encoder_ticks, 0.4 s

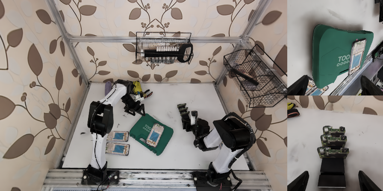R joints 10 104 14 67 1 0, 360 -240 41, 91 16 -40, 17 -99 0, 81. L joints -18 122 107 -82 33 12, 344 104 125, -26 -49 -83, -37 -75 55, 85. Camera -135 62 899, 63 1 -77, 1 -100 -1
2158,3231,2211,2805,2056,2042,81,1845,3440,3261,1115,2423,2180,85

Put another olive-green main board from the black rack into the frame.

2158,3234,2216,2817,2059,2045,80,1845,3440,3262,1115,2423,2180,84
